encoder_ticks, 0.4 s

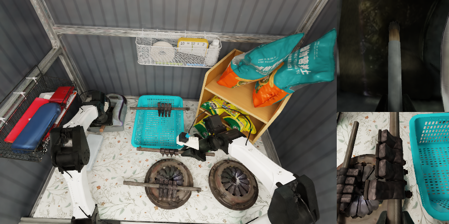R joints 25 94 72 -43 -41 -54, 286 -44 174, -1 74 -68, 100 -1 -2, 16. L joints 8 124 98 -43 -7 5, 495 392 64, 33 15 -93, 10 -99 -12, 14. Camera -47 17 871, 62 2 -78, 6 -100 2
2334,3113,2869,1556,1583,1434,16,2139,3455,3166,1553,1974,2103,14

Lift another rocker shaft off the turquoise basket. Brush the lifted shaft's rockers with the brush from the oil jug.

2334,3113,2869,1556,1583,1434,0,2139,3454,3164,1551,1973,2102,36
